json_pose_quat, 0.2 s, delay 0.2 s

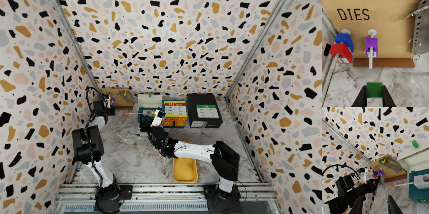R 333 139 286, 89 46 2, 34 -61 -72, 36. L 523 409 129, 83 0 -55, 1 -100 1, 22. Camera -100 59 905, 63 -2 -78, -1 -100 2
{"right": {"position": [0.333, 0.139, 0.286], "rotation": [0.426, -0.690, 0.111, -0.574], "gripper": 0.036}, "left": {"position": [0.523, 0.409, 0.129], "rotation": [0.003, 0.881, 0.005, 0.473], "gripper": 0.022}}

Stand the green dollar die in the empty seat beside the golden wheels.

{"left": {"position": [0.514, 0.411, 0.143], "rotation": [-0.001, 0.878, 0.000, 0.478], "gripper": 0.016}}
